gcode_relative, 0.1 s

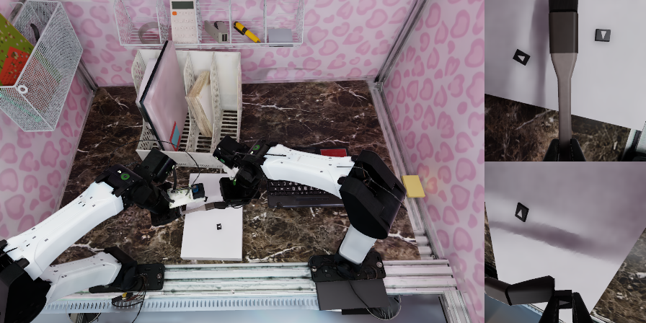R 174 11 97, -12 37 -92, 16 -91 -39, 12. L 149 153 110, 4 -29 -96, -98 -20 2, 10. Camera -137 -27 875, 50 0 -87, -4 -100 -2

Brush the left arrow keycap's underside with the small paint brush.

T1 G91 G1 X-0.3 Y0.2 Z1.0 A0.0 B0.0 C0.0 S6.7
T2 G91 G1 X0.0 Y0.0 Z0.0 A0.0 B0.0 C0.0 S0.0
